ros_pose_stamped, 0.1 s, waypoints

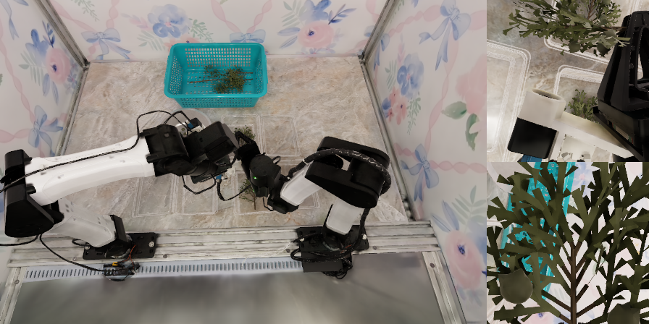R 279 -45 142, 94 33 -7, -1 22 98, 7. L 168 10 179, 39 -28 -88, 22 -90 38, 13. Camera -169 -39 838, 46 -2 -89, -4 -100 0
right_pose: {position: {x: 0.2790, y: -0.0449, z: 0.1416}, orientation: {x: 0.358, y: 0.637, z: 0.512, w: 0.451}}
right_gripper: {position: 0.0067}
left_pose: {position: {x: 0.1679, y: 0.0105, z: 0.1791}, orientation: {x: 0.958, y: 0.148, z: 0.178, w: 0.172}}
left_gripper: {position: 0.0131}

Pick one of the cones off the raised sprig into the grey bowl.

right_pose: {position: {x: 0.2779, y: -0.0426, z: 0.1366}, orientation: {x: 0.358, y: 0.641, z: 0.507, w: 0.451}}
right_gripper: {position: 0.0000}
left_pose: {position: {x: 0.1506, y: 0.0147, z: 0.1943}, orientation: {x: 0.954, y: 0.164, z: 0.186, w: 0.170}}
left_gripper: {position: 0.0000}
